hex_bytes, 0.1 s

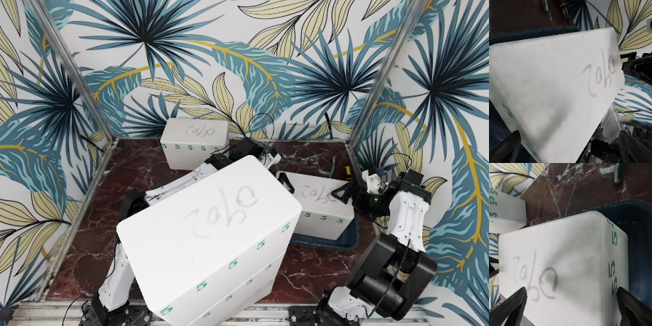R 332 695 415, -45 72 53, 78 60 -16, 94. L 126 678 441, 79 61 1, 55 -71 -44, 94. Camera 877, 1 78 63, 100 -2 0

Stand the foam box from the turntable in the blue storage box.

80B80D7EA7F38068040007F27DF7E881D7F37EC000
